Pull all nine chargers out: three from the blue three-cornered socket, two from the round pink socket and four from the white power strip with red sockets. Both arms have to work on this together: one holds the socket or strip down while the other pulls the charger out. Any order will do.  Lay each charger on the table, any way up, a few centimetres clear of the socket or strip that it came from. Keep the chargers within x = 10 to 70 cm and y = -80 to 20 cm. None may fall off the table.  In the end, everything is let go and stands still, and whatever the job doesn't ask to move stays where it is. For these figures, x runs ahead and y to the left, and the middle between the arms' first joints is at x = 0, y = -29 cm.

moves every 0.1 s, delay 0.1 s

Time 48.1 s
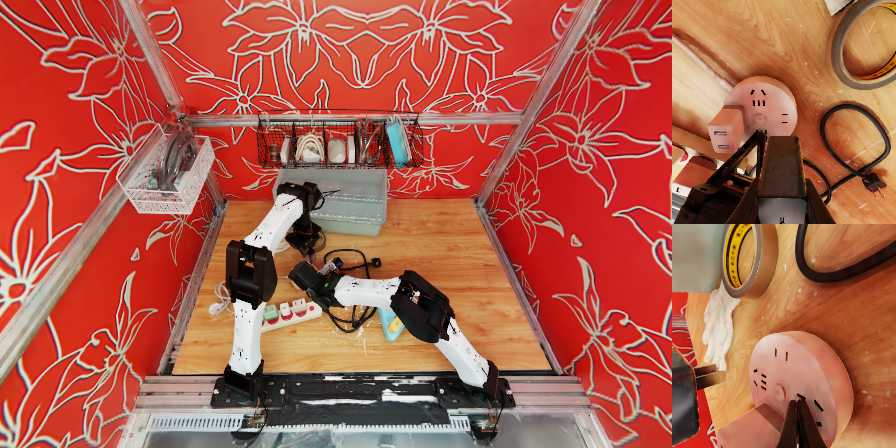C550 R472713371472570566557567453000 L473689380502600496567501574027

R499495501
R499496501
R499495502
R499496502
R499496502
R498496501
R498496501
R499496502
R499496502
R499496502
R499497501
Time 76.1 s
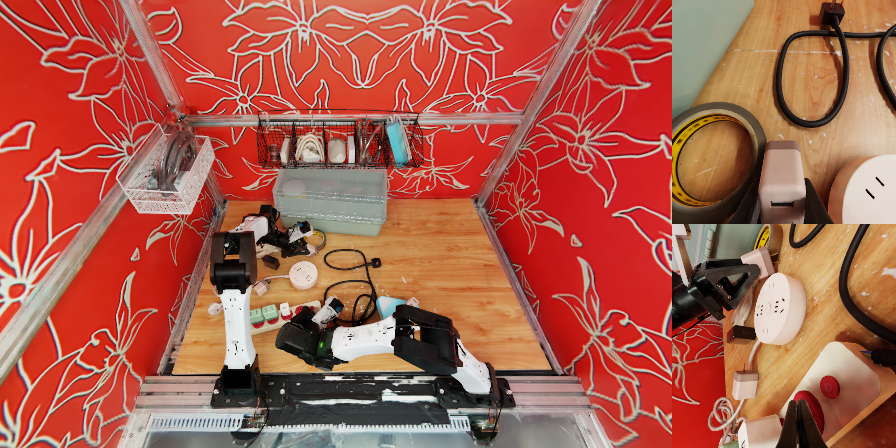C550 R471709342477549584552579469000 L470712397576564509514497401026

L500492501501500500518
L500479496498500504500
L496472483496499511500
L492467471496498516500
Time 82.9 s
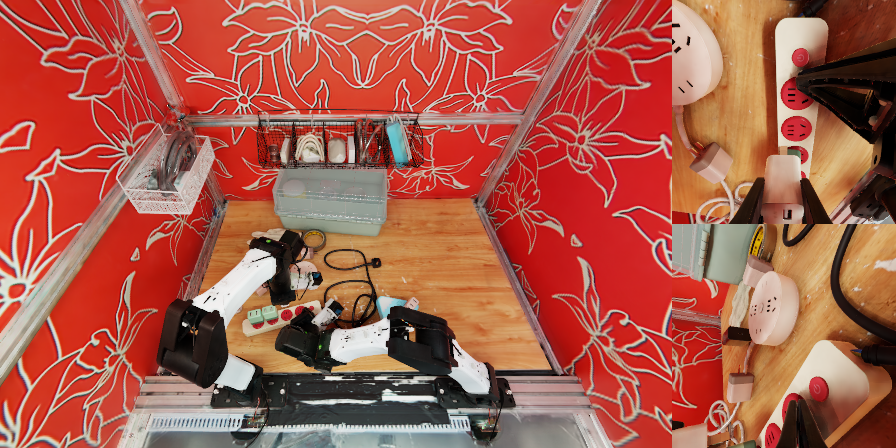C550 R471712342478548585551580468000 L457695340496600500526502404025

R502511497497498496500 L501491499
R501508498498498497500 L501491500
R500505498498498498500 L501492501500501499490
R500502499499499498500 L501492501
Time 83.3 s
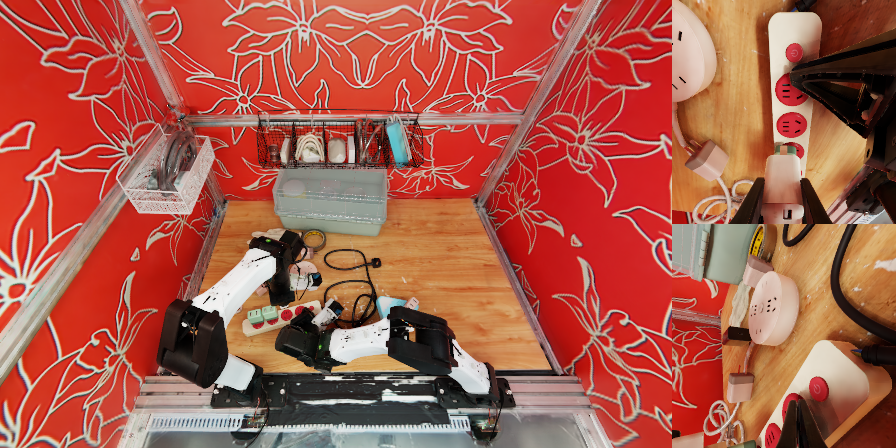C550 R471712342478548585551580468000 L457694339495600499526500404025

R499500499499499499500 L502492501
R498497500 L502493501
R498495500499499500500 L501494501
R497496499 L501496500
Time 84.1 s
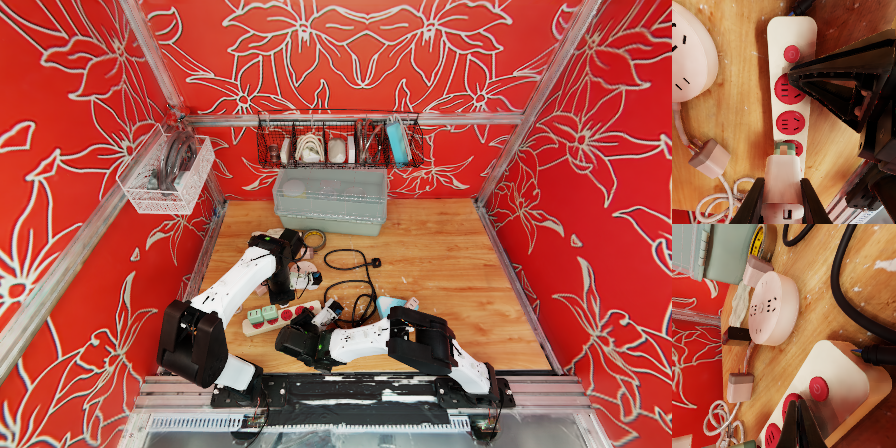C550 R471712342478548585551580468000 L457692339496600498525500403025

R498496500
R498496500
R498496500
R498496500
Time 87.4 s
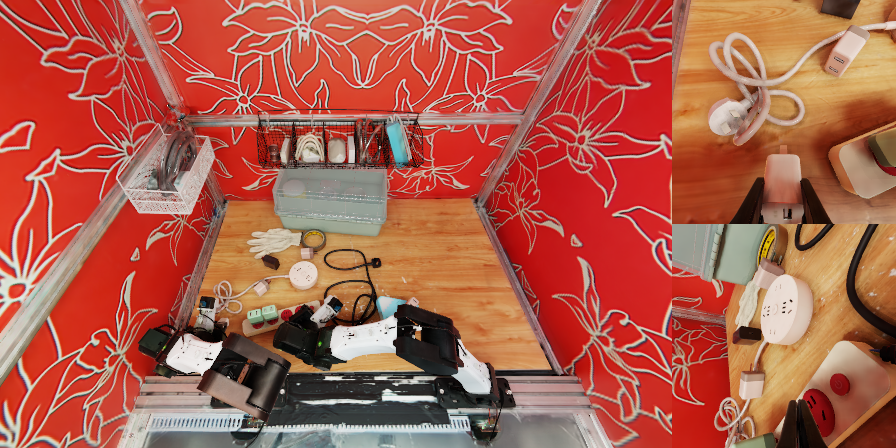C550 R471706342478548585551580468000 L409708326505571570600500492025

R501503500 L494509503508497500490
R501502500 L495507503507498500490
R500502499 L498508503506499500490
R500502500 L499509503505500500490
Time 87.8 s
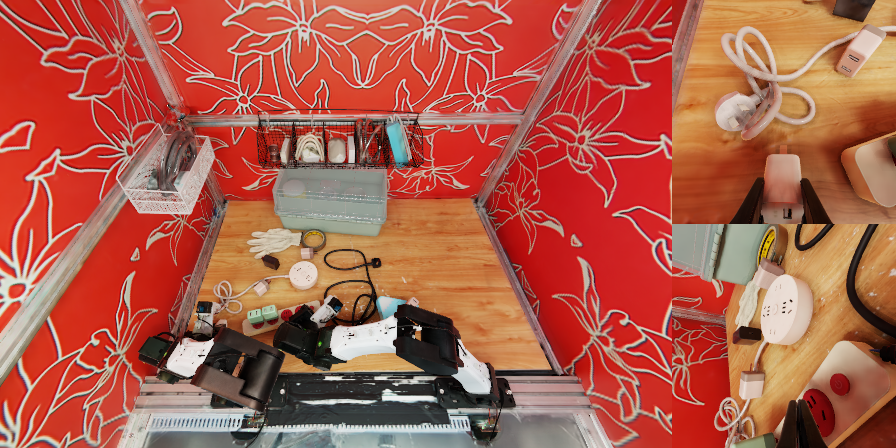C550 R471706342478548585551580468000 L407711326503567574600500496025

R500502500 L501510502504500500490
R500502500 L500508502503500500490
R500502500 L500505502503500500490
R501502500 L501504502503500500490
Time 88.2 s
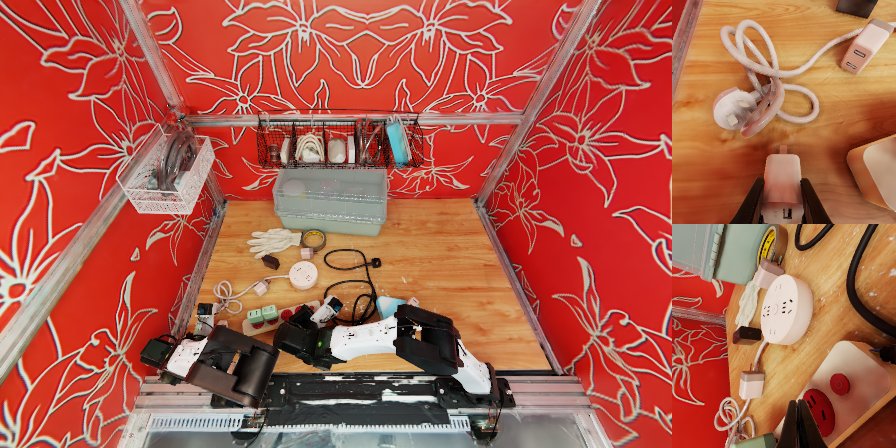C550 R471706342478548585551580468000 L407713326502567574600501496025

R500502499 L502503502503500499490
R500502500 L503503502503500499490
R500502500 L503503501503500499490
R500502499 L503503501503500498490
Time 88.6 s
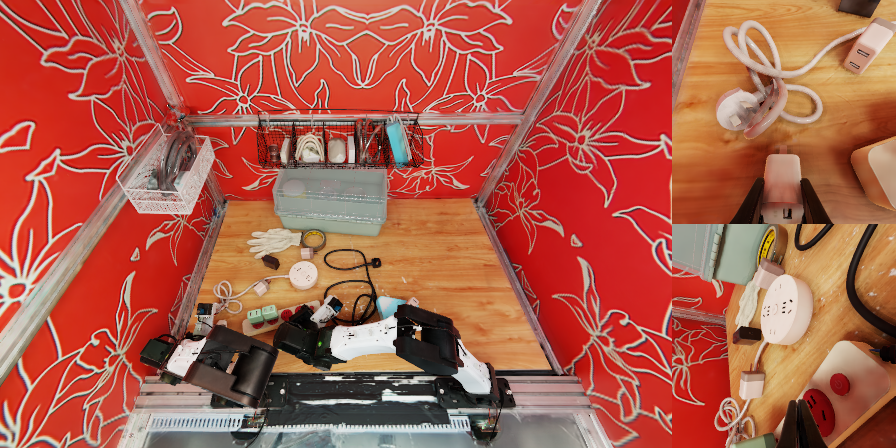C550 R471706342478548585551580468000 L407713327502566575600502496025

R500502499 L503502501502500498490
R500502499 L501501501
hold
hold
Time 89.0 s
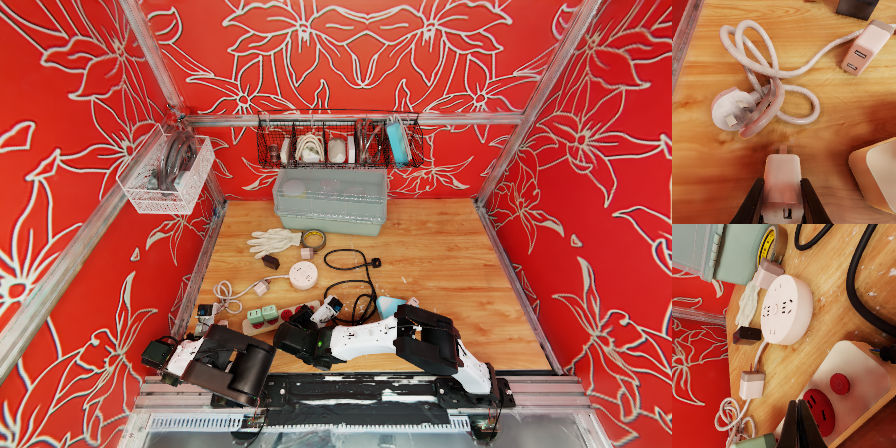C550 R471706342478548585551580468000 L407714327503565576600500496025

hold
hold
hold
hold
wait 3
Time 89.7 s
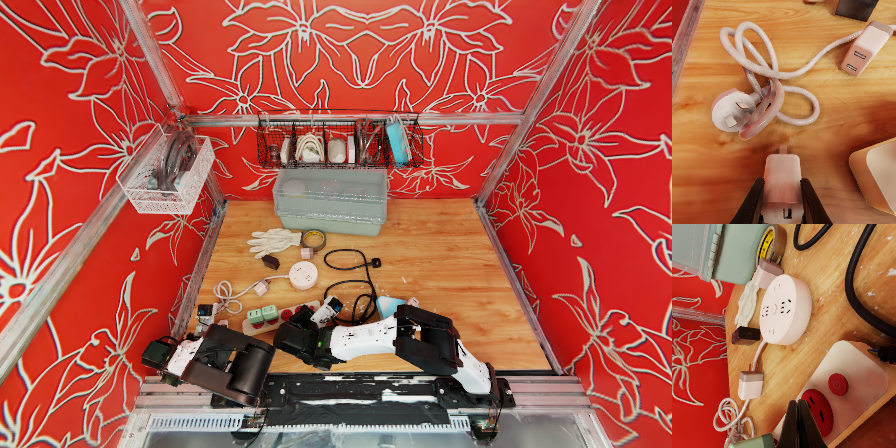C550 R471707342478548585552580468000 L407714327503565576600500496025

L501500500500500500527
L501499500500500500527
L503489499497506503518
L506478499493511505500
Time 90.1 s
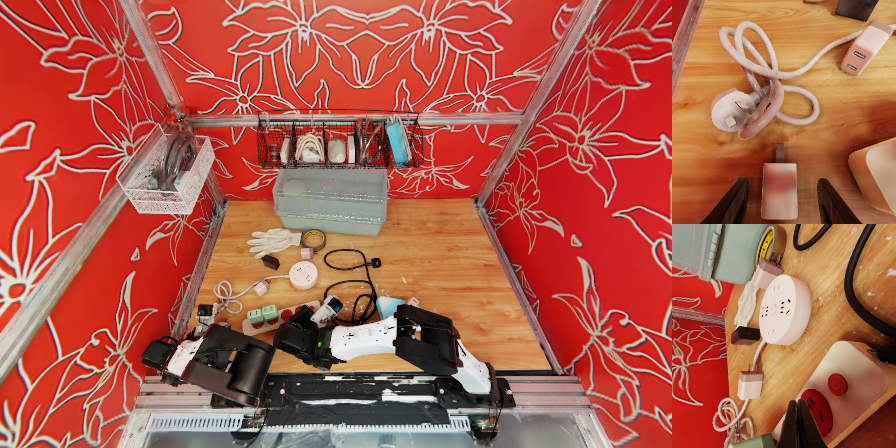C550 R471707342478548585552579468000 L408714327503565576600500496049

L511468498490517508500
L516465496486520510500
L527473492483520508500
L533480490481520507500
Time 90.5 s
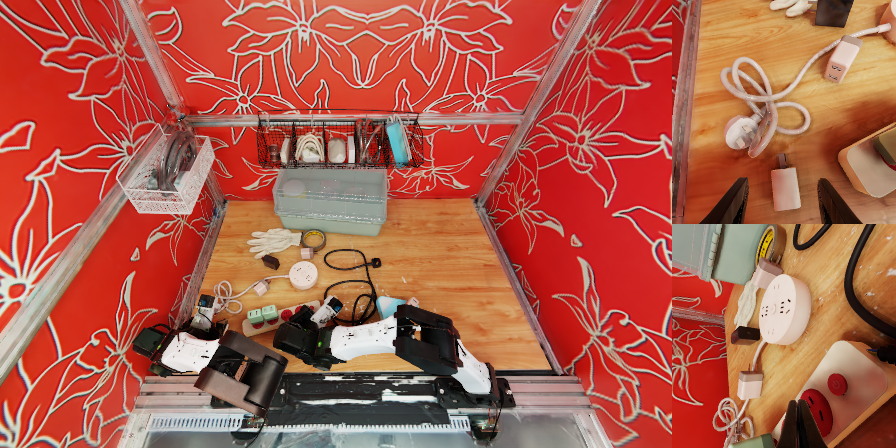C550 R471707341478548585552579468000 L408703328507569572597511480049

L534485489480520507500
L532487489480519508500
R500496500 L529488490481519510500
R500493500 L527488491481518511500
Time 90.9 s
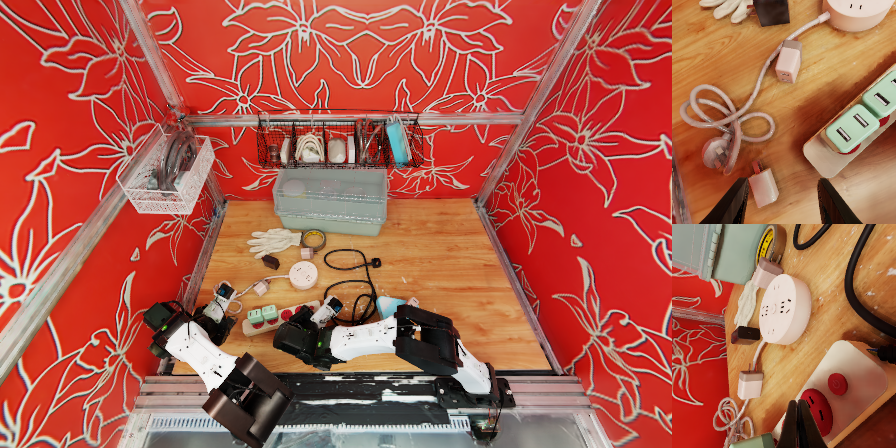C550 R471707341478548585552579468000 L419697329517579559588515455049

R500484500 L524488493481516511500
R500475501 L521488495482514512500
R501464502499499502500 L519489497482513513500
R502454504499498503500 L517488498483512514500
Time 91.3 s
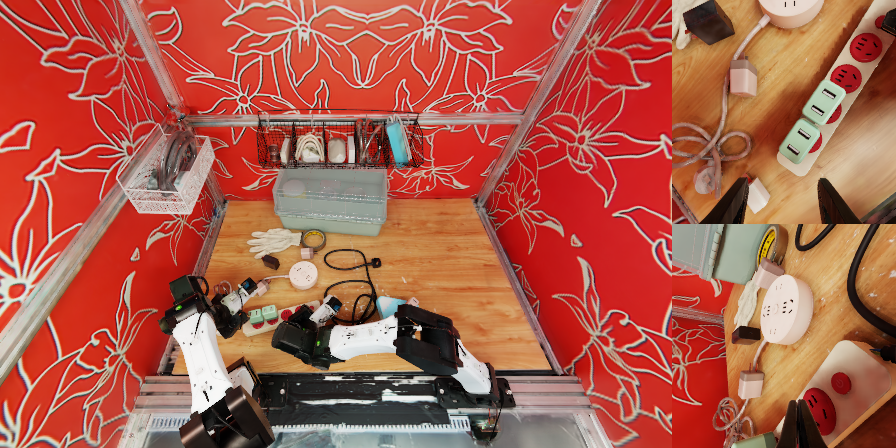C550 R470705341479549584553578468000 L430692329521588543571517431049

R493463507499497505500 L516489501483512514500
R483477510500497507500 L514488503484512515500
R473495502500496505500 L514490506485512516500
R472507496500497503500 L512492506487511515500
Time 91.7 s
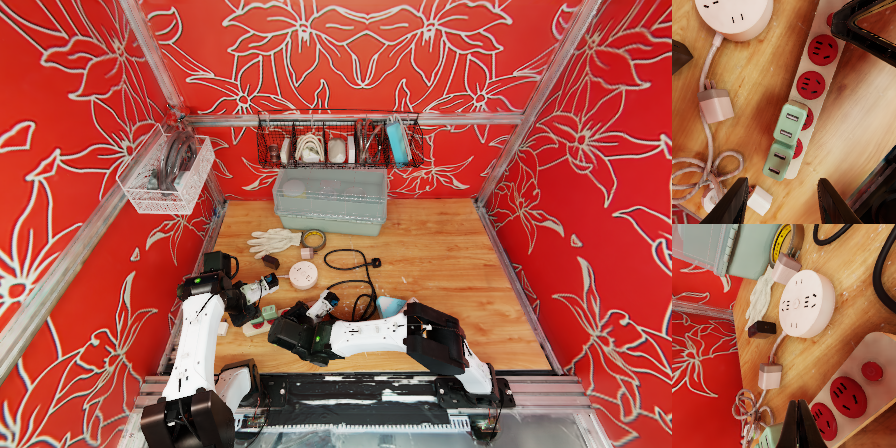C550 R467698341474549583550580468000 L439689332519595523552510415049

R479512495 L506494503491506513500
R487516495 L503498503492506512500
R492515495499499501500 L502502503492507512500
R493514497 L503503504492509512500
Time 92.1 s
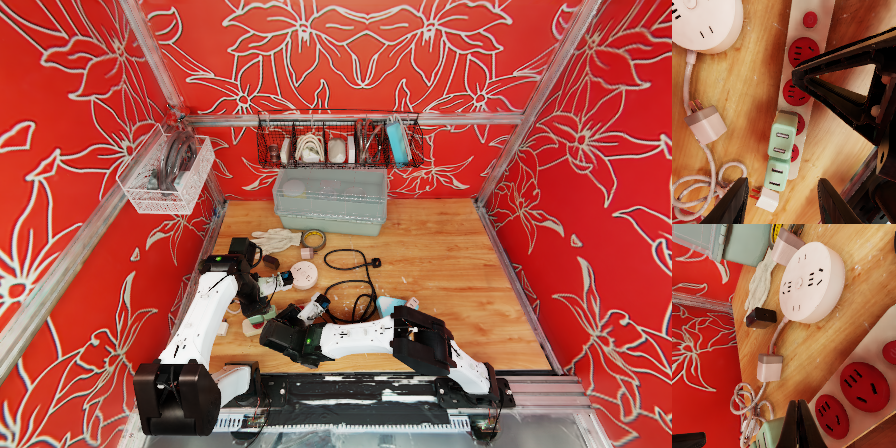C550 R461702340472550582551580469000 L444689334512599510539505408049

R495512499500500503500 L501505504495507510500
R496507501500500504500 L498504503497505509500
R496504501501500504500 L496504502499503507500
R498504500 L496505503499503507500
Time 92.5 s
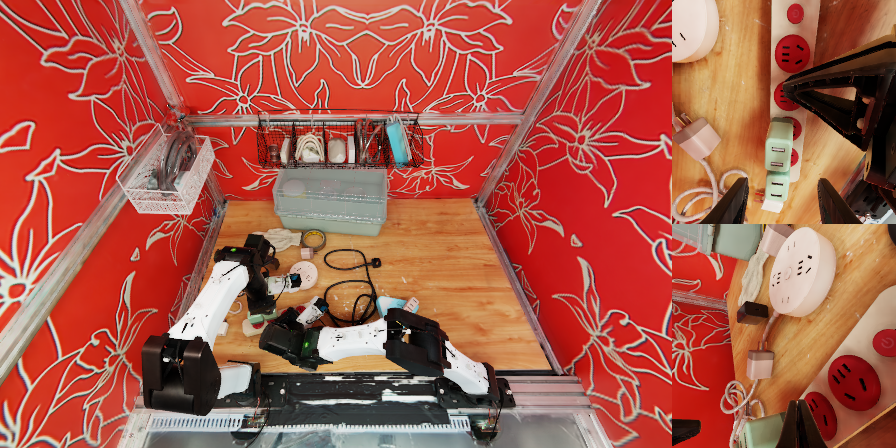C550 R460706340472550582550580468000 L447692335507600502531500405049

R500508500 L497506503500503506500
R501510500 L498508503499503506500
R502511500 L498508502499504506500
R503509500 L497506502499503506500
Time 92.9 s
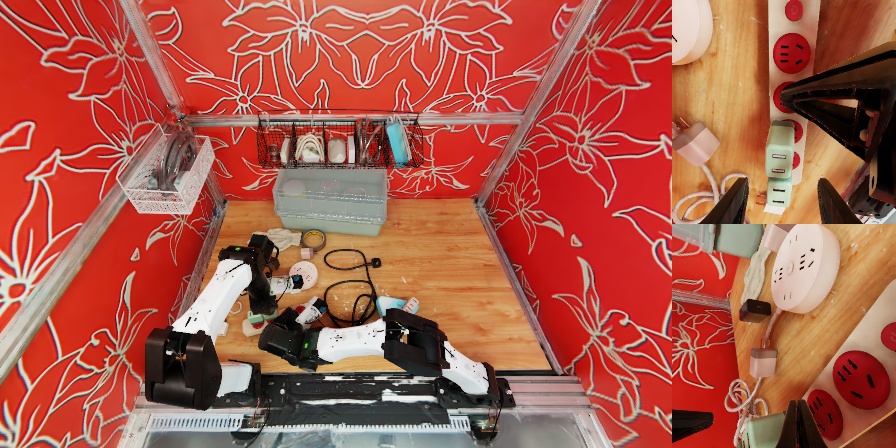C550 R458707340470549582548582469000 L447694335505600500529499404049

R504507500 L496503501500502505500
R504506500 L495501501501501505500
R504505500 L495500501501501505500
R503504501 L495500500500501505500
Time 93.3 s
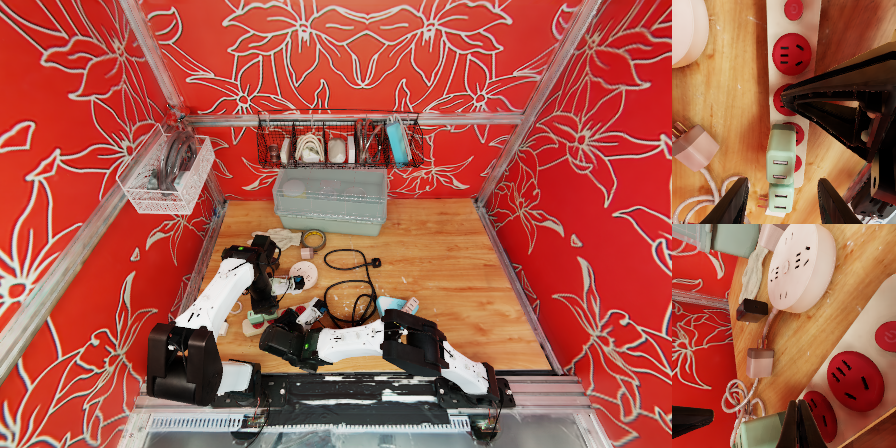C550 R459708340471549582549582469000 L447695336504600500528499404049

L496500500500501504500
L497500500500501504500
L497500500
hold
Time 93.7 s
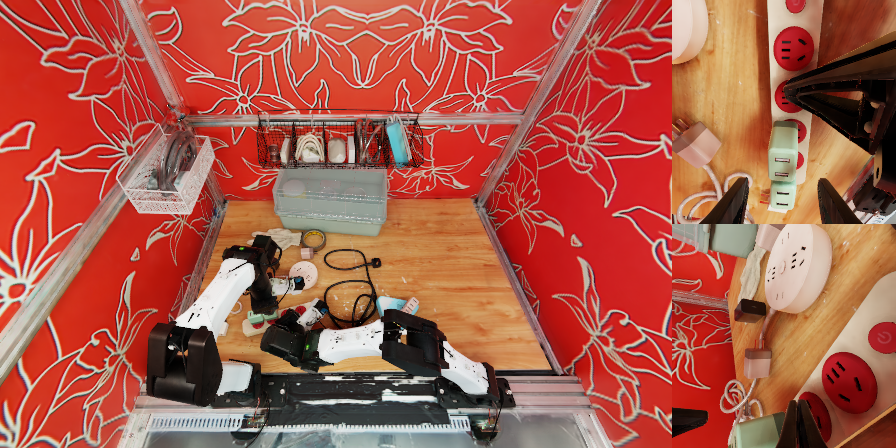C550 R459709340470549582548582469000 L447695336501600500527500404049

hold
hold
hold
hold
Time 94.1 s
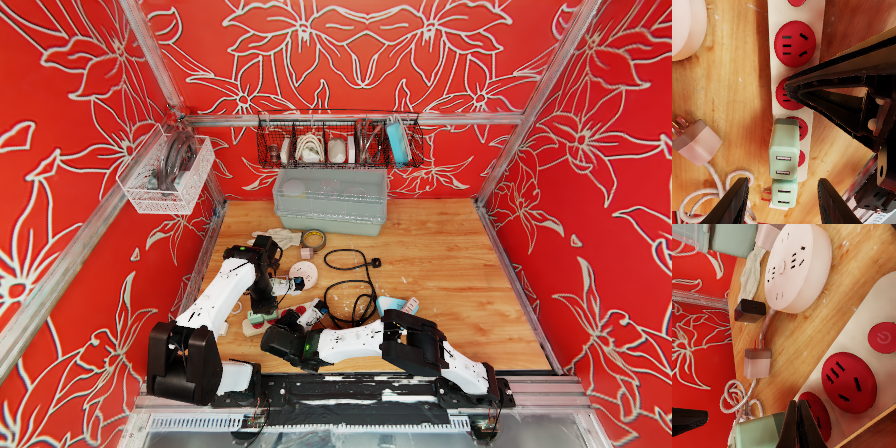C550 R459709339470549582548582469000 L446695336500600500526500404049

R500506500 L501503499
R499513500 L500506499
R503525497498499495500 L500514499
R508534495496498491500 L501522500
R507526495496498493500 L501526501
R507526494496497492500 L501526504
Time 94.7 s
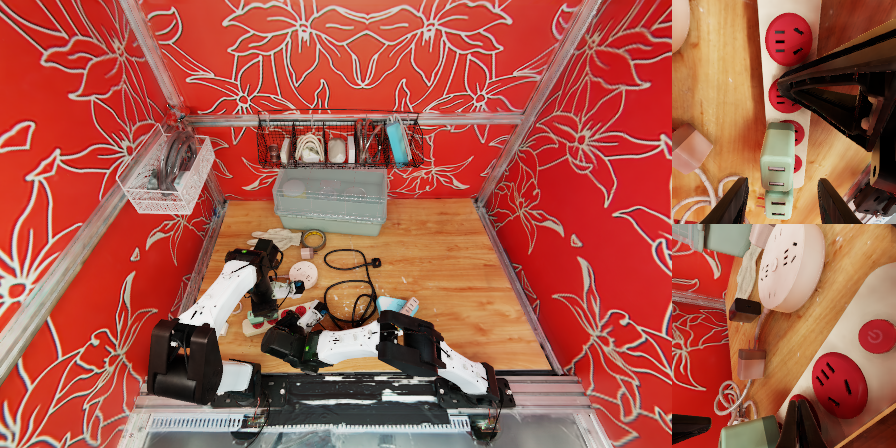C550 R459712340471549582548582469000 L446700334499600498526498404049

R507526495496497492500 L502521506503500499500
R507526495496497492500 L502516507504500499500
R507526494496497492500 L502509507504500499500
R507526494496497492500 L501505506503500499500
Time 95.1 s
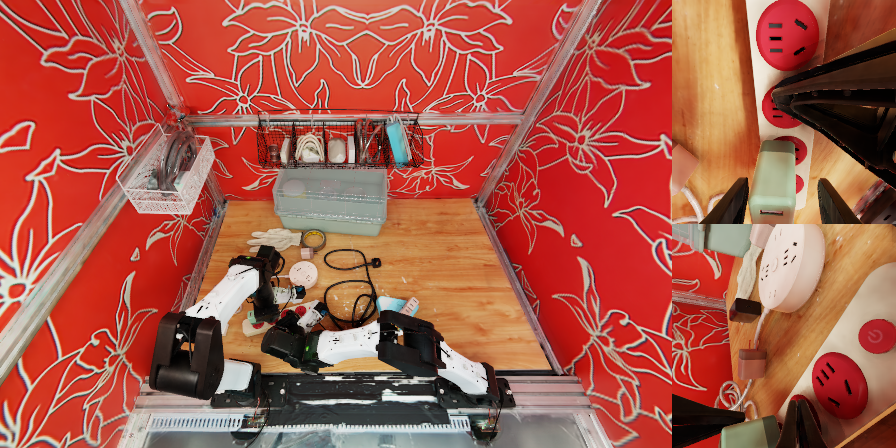C550 R459712340471548582548582469000 L446706334499600498526498404049

R511535492494496488500 L501503505502500499463
R517545490492495484500 L501502503501500499463
R520552488490495482500 L501501502501500499480
R523558486489494480500 L501500501501500499488
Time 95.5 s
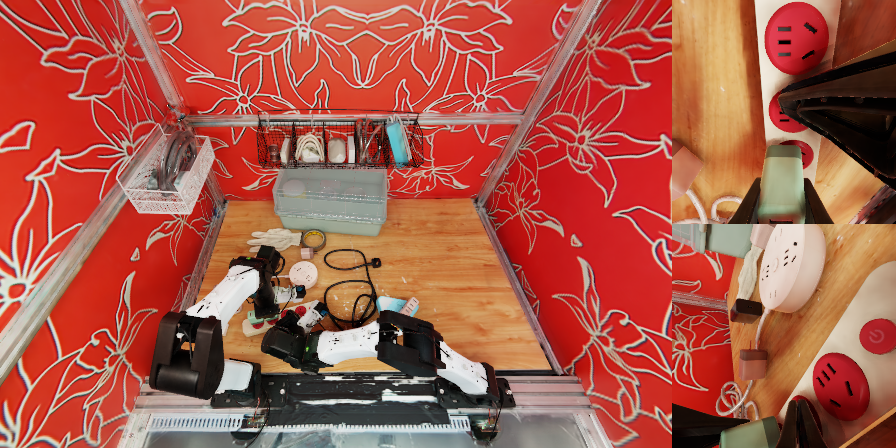C550 R459712340471548583547583469000 L446706335500600499526500404026

R523558486489494480500 L502490504503500499488
R523558486489494480500 L502480507504500498488
R523558486489494480500 L502465506504500498490
R523558486489494480500 L502452506504500498490
R519549488491495483500 L502449505504500498490
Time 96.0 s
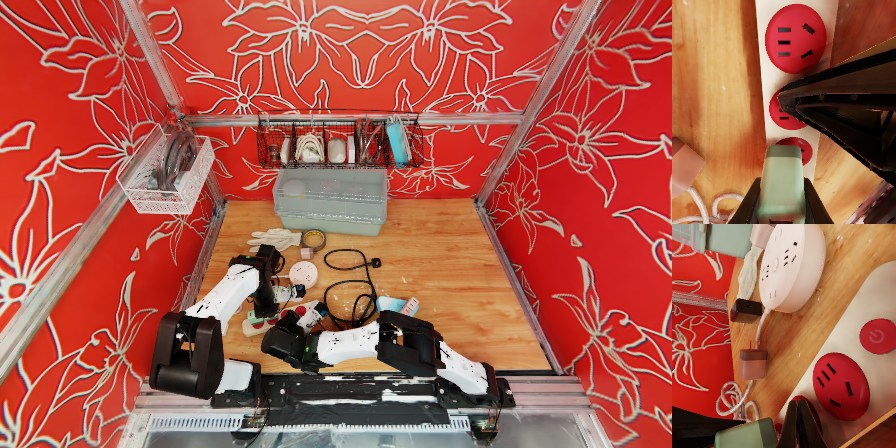C550 R459712340470548583547583469000 L446703336500600499526500404026

R515540490492496486500 L502460500
R512531492494497489500 L500479489497500500490
R509525494495497491500 L500487488495500500490
R507519495496498493500 L500490492497500500490
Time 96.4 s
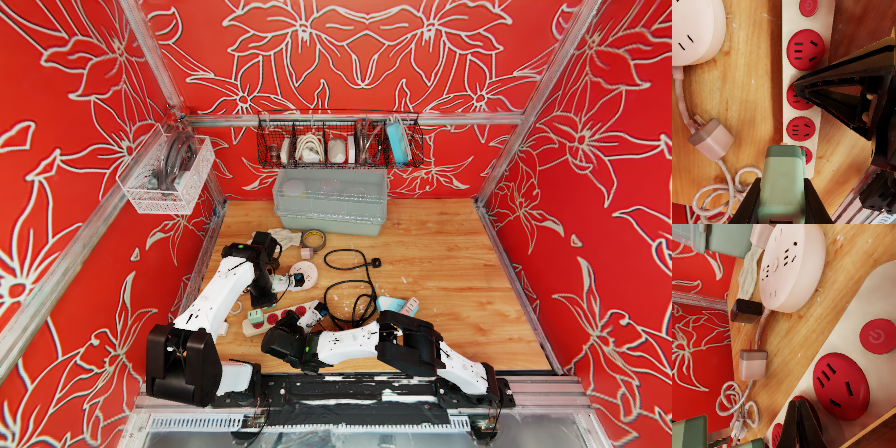C550 R459712340470548583547583469000 L446693338500600503526503404026

R505514496497498495500 L500490495
R504512497497498495500 L500492497
R503509497498499496500 L500492497
R502506498498499497500 L501493498
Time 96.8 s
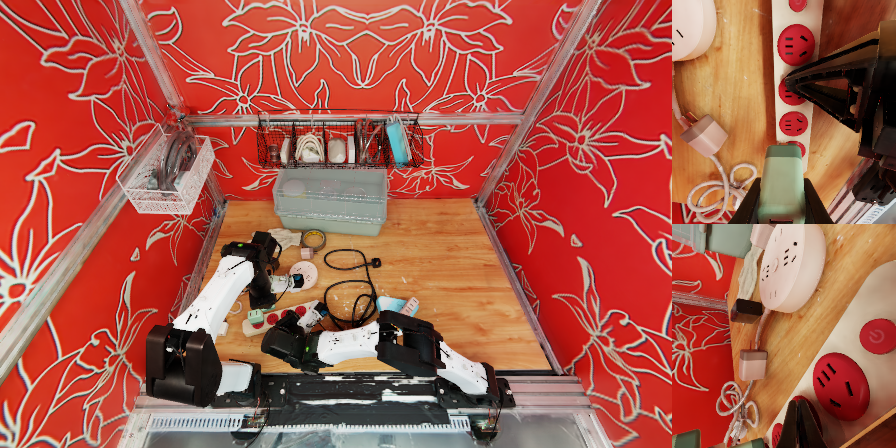C550 R459712340470548583547583469000 L446692336500600501526501404026

R502503498498499497500 L501493499
R501500499499499498500 L501492499500500499490
R500498499 L501492499
R500496499499499499500 L501493499
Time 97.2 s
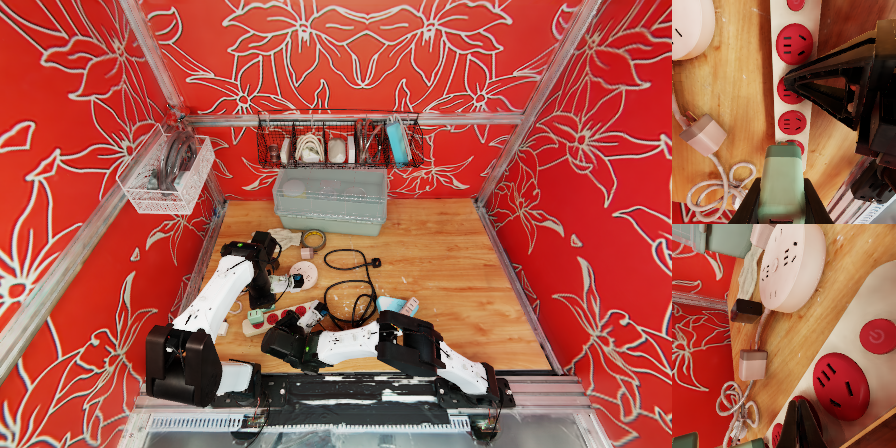C550 R459712340470548583547583469000 L446691336500600501526501404026

R500496499 L501497498
R500496499 L501498498
R500496499
R500496499
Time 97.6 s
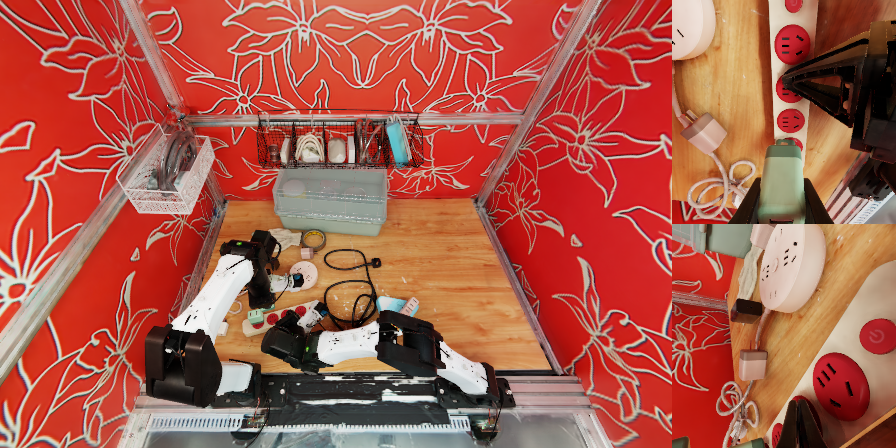C550 R459712340470548583547583469000 L446690335500600500526500404026

R500496499
R500496499
R500497499
R500497499
